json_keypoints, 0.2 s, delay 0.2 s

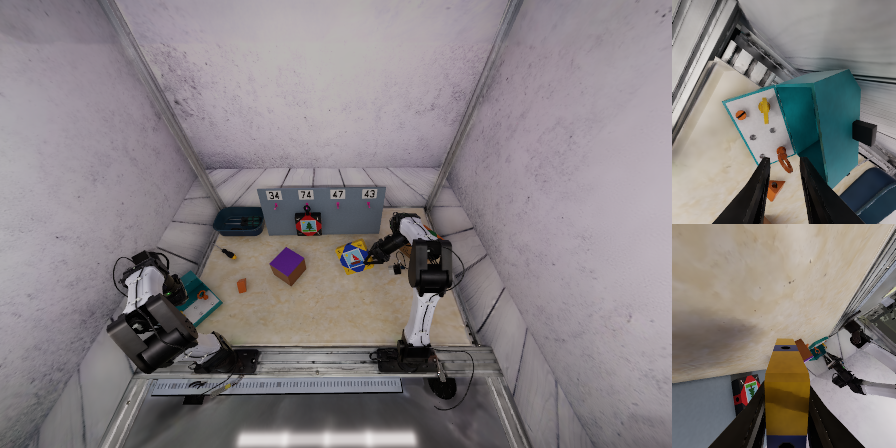R 335 -193 126, -15 72 -68, -82 29 49, 30. L 181 499 119, 9 20 -98, 78 59 19, 29. Camera -142 -67 893, 66 0 -75, 0 -100 0
{"right": {"points": [353.3, -279.6, 206.7, 355.6, -200.2, 113.3, 314.5, -185.8, 137.8]}, "left": {"points": [170.2, 475.4, 235.9, 200.1, 513.4, 123.4, 162.0, 484.4, 114.0]}}

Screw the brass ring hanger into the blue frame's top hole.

{"right": {"points": [353.3, -279.6, 206.7, 343.5, -195.9, 120.7, 327.0, -190.1, 130.5]}, "left": {"points": [136.9, 508.1, 221.5, 157.8, 534.5, 103.8, 128.8, 496.7, 99.9]}}
